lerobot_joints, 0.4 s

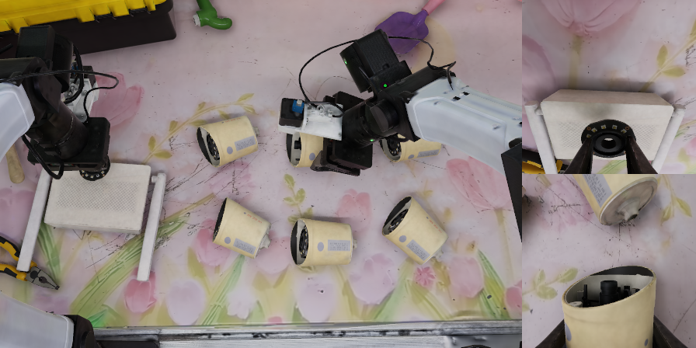R joints 29 115 71 -27 -27 -52, 328 -20 31, 2 55 -84, 100 -5 -1, 63. L joints 2 93 63 -58 0 3, 283 316 78, 0 -1 -100, -1 -100 1, 32. Camera -5 2 861, 33 8 -94, 3 -100 -7
{"right_j1.pos": 29.3, "right_j2.pos": 114.6, "right_j3.pos": 71.0, "right_j4.pos": -26.6, "right_j5.pos": -26.9, "right_j6.pos": -52.2, "right_grip.pos": 67, "left_j1.pos": 1.6, "left_j2.pos": 93.4, "left_j3.pos": 63.0, "left_j4.pos": -58.5, "left_j5.pos": -0.2, "left_j6.pos": 2.9, "left_grip.pos": 34}

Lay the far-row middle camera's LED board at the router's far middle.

{"right_j1.pos": 29.3, "right_j2.pos": 114.6, "right_j3.pos": 71.0, "right_j4.pos": -26.6, "right_j5.pos": -26.9, "right_j6.pos": -52.1, "right_grip.pos": 23, "left_j1.pos": 1.6, "left_j2.pos": 92.9, "left_j3.pos": 63.0, "left_j4.pos": -58.9, "left_j5.pos": -0.2, "left_j6.pos": 3.0, "left_grip.pos": 0}
